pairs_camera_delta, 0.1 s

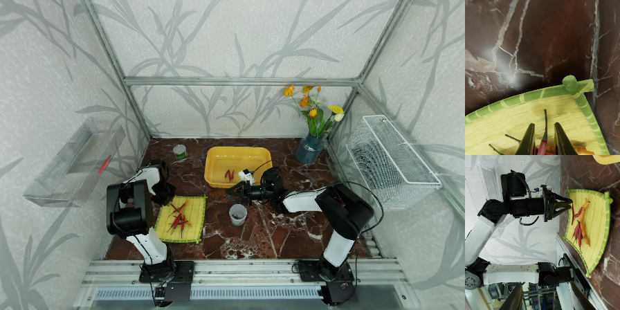R -12 163 781, -99 9 9, 13 66 74, 43. L -302 225 896, 0 65 76, 50 -66 56, 18. Camera 868, 0 -64 -76

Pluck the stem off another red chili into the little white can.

R: position x=+0 y=+0 z=+0 rotation rx=-0.1 ry=+0.0 rz=+0.0 grip=+1 | L: position x=+0 y=+5 z=+9 rotation rx=+0.3 ry=+0.3 rz=+1.1 grip=+1
